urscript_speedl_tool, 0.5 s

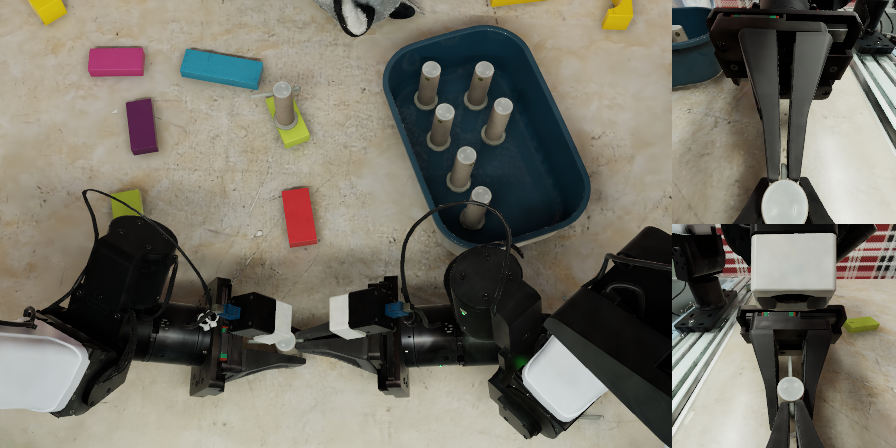R -28 793 187, -98 20 0, 0 -1 100, 3. L -47 817 186, 90 43 -2, -3 0 -100, 20. Camera 853, 0 93 36, 100 0 0

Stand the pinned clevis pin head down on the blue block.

speedl(in_tool([0.001, 0.000, -0.002, 0.01, -0.01, -0.01]), a=5) # right
rq_move(162) # right
speedl(in_tool([0.000, 0.000, 0.000, 0.00, 0.00, 0.00]), a=5) # left
rq_move(255) # left
